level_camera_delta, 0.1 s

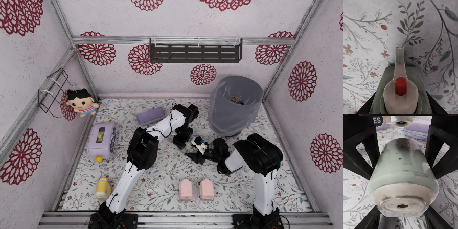R 100 857 475, -83 35 45, 48 0 88, 62. L 63 826 495, 8 100 -4, 48 0 88, 57. Camera 879, 0 76 65, 100 0 0

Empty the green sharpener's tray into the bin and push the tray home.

R501503500499501499499 L499510500499500501489
